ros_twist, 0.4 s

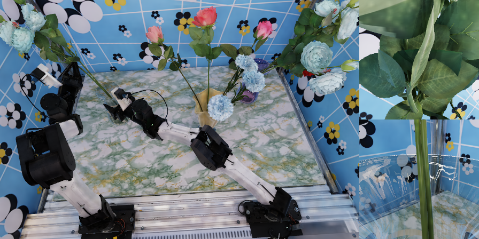R 454 300 153, 59 80 5, 80 -60 0, 72. L 500 403 313, 92 -16 36, -36 -71 60, 18. Camera -88 29 827, 53 -1 -85, -5 -100 -2

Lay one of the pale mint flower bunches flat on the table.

right_twist: {linear: {x: 0.000, y: 0.000, z: 0.000}, angular: {x: 0.00, y: 0.00, z: 0.00}}
right_gripper: {position: 0.059}
left_twist: {linear: {x: 0.000, y: 0.000, z: -0.001}, angular: {x: 0.00, y: 0.00, z: -0.01}}
left_gripper: {position: 0.018}
